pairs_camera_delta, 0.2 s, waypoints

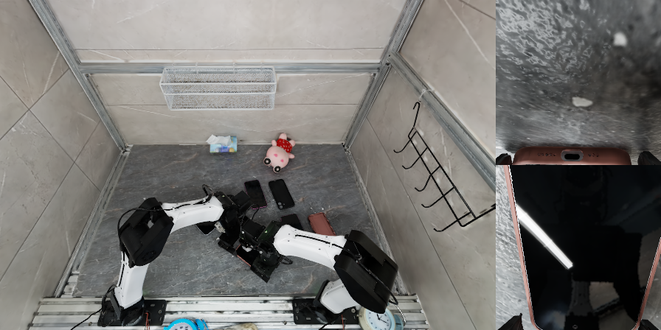R 72 354 821, 2 65 76, 61 -61 51, 72. L -23 300 881, 29 78 56, 60 -60 52, 85. Camera 888, 0 -64 -77

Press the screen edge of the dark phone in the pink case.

R: position x=+1 y=+1 z=+2 rotation rx=+0.2 ry=-0.2 rz=+0.2 grip=-1 | L: rotation rx=-0.1 ry=+0.0 rz=+0.0 grip=-1
